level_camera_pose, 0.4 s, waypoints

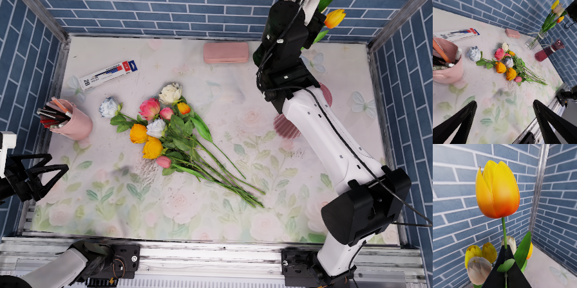R 210 397 427, 59 0 81, 81 2 -59, 1. L -386 552 102, 61 54 57, 79 -49 -37, 92. Camera 747, 1 96 26, 100 -1 0
R553599357559500581581502441001 L404638275561554557579451463092

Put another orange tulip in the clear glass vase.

R551611355559498581580505441000
